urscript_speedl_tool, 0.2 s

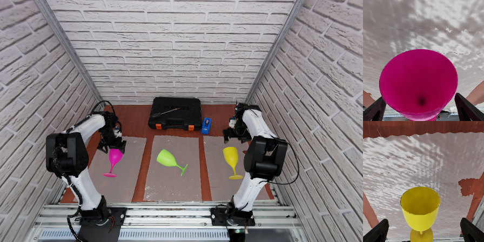R 313 686 402, 3 100 -7, 100 -3 0, 94. L -379 734 358, -1 97 -26, 100 1 -1, 93. Camera 805, 1 78 63, 100 -1 0

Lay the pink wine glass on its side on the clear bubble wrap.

speedl(in_tool([0.000, 0.000, 0.000, 0.00, 0.00, 0.00]), a=5) # right
rq_move(0) # right
speedl(in_tool([0.022, -0.001, -0.141, 0.05, 0.48, -0.02]), a=5) # left
rq_move(1) # left
